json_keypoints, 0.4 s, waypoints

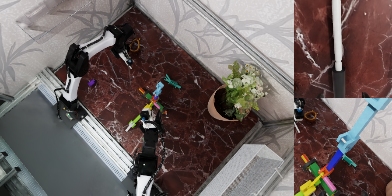R 289 -91 278, 74 53 -41, 67 -65 36, 36. L 429 326 47, -2 -1 -100, -99 14 2, 39. Camera 179 -152 1166, 15 15 -98, 71 -70 0
{"right": {"points": [200.1, -154.5, 327.6, 270.1, -72.5, 268.0, 307.6, -108.9, 288.2]}, "left": {"points": [431.0, 327.1, 166.7, 399.3, 330.6, 47.2, 458.1, 322.1, 46.2]}}

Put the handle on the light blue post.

{"right": {"points": [200.1, -154.4, 327.6, 270.1, -72.3, 268.0, 307.7, -108.9, 288.2]}, "left": {"points": [432.8, 327.4, 133.8, 402.5, 329.3, 13.9, 462.3, 321.3, 13.8]}}
